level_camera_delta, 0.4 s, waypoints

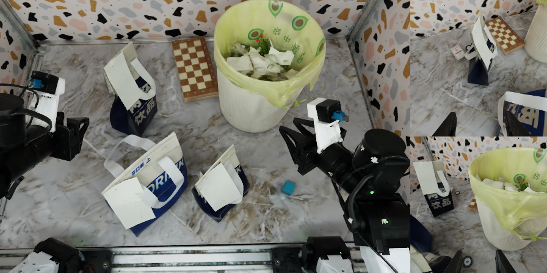R 173 548 273, -53 32 79, 85 10 52, 36. L -266 515 274, 17 63 75, 97 2 -24, 51. Camera 843, -1 91 42, 100 1 0

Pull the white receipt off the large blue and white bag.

R449467475508460501499 L576466463480526503499
